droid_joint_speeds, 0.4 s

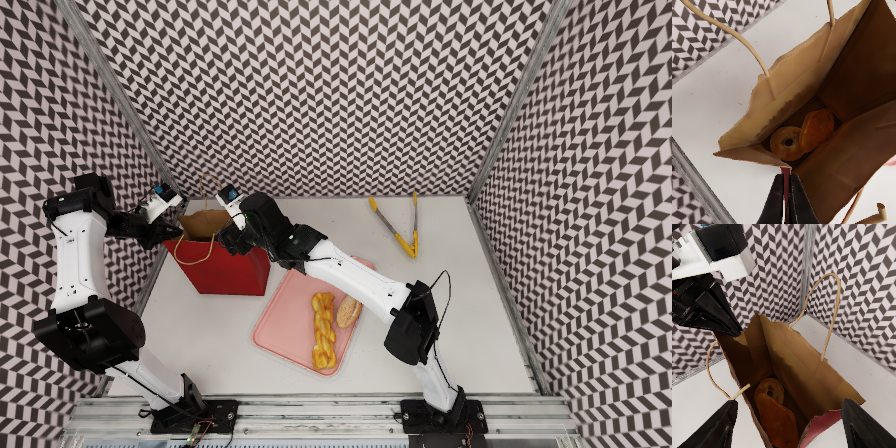R joints 56 118 121 -23 2 1, 355 200 317, 55 74 -37, 80 -60 -1, 78. L joints 24 100 110 -82 36 62, 370 360 270, 46 -43 -78, -69 -73 0, 3. Camera -104 -58 878, 63 1 -78, 0 -100 -2

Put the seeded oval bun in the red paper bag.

[0.10, -0.19, -0.10, -0.58, 0.45, 0.34, 0.19, 0.00, 0.00, 0.00, 0.00, 0.00, 0.00, 0.99]
